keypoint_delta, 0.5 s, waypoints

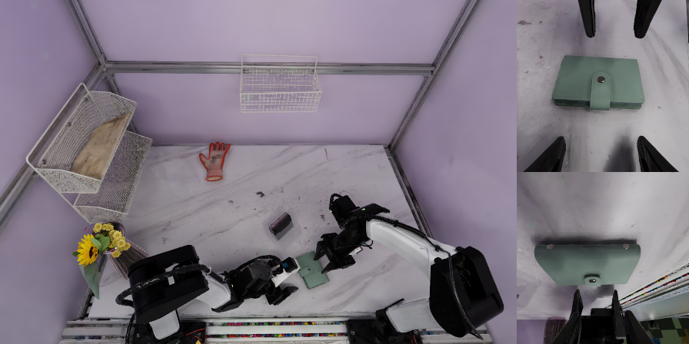R 203 811 292, -44 87 -20, 38 -2 -92, 37. L 106 864 263, 78 55 31, 39 -4 -92, 65. Camera 889, 1 78 63, 100 -1 0

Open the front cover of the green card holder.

R499498500498498502491500509 L509481505511473506521465500
